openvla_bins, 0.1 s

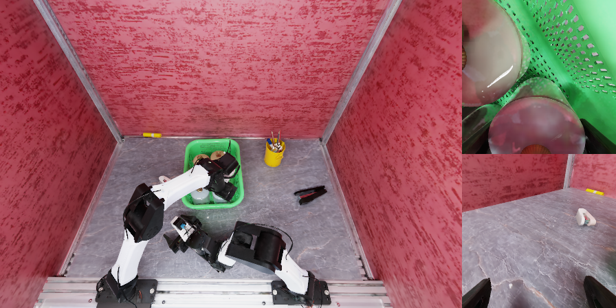R -222 291 860, -80 -31 52, 58 -63 51, 89. L -40 165 942, 11 45 89, 86 40 -31, 82. Camera 923, 1 -62 -78

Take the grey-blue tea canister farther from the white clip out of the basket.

128 128 128 128 128 128 255 129 125 124 129 128 128 118
